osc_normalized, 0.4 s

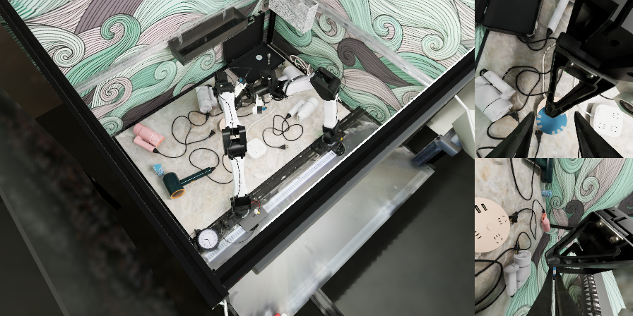R 410 -18 181, 31 93 -18, -4 20 98, 3. L 405 1 181, 11 -50 -86, -98 -22 1, 56. Camera -303 601 1401, 34 -30 -89, -64 -77 1

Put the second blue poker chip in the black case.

[-0.038, -0.166, 0.025, 0.000, 0.025, -0.016, 1.00, -0.036, 0.106, 0.096, 0.008, -0.005, 0.050, -0.21]
